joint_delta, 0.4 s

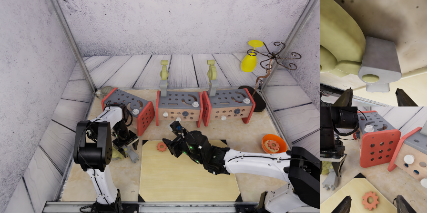R joints 60 90 48 19 13 6, 271 72 173, 66 65 -38, 70 -72 -1, 58. L joints -1 108 72 -75 11 -44, 256 266 54, -32 -19 -93, 69 -72 -9, 56. Camera -125 94 848, 65 2 -76, 1 -100 -2

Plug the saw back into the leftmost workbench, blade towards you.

R500500500500500500499 L468452419608464456501
